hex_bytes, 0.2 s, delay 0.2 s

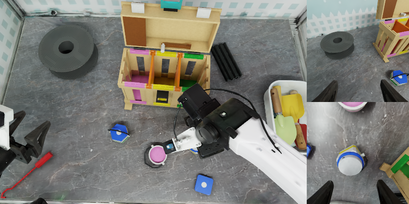R 130 631 112, -1 100 5, -35 -5 94, 71. L -306 524 133, 34 41 85, 93 0 -37, 66. Camera 729, -1 94 33, 100 1 0

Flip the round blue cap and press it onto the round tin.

8008008008097FC8072F780080080080080080041D
